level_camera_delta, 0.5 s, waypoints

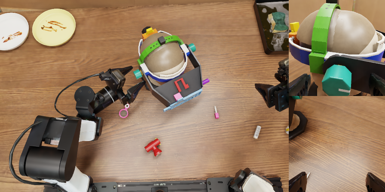R 345 667 271, -35 65 68, 89 0 46, 65. L -49 729 321, 79 1 61, 61 -5 -79, 66. Camera 888, -3 94 33, 100 3 0

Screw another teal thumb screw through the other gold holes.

R500500500500500500501 L502500496399511430501
